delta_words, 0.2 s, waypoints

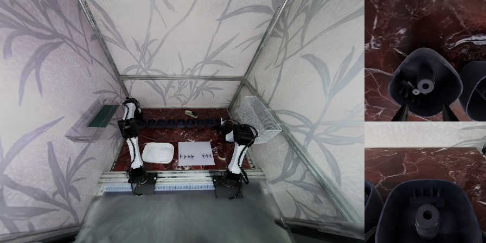R 401 831 644, -3 34 94, 100 0 3, 91. L -396 777 632, -3 100 9, 98 1 19, 38. Camera 867, 2 78 63, 100 -2 0

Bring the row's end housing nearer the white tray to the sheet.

R right 3 up 27 near 30 tipaway 2 close 1 L down 23 away 10 tipnear 1 cw 3 close 1
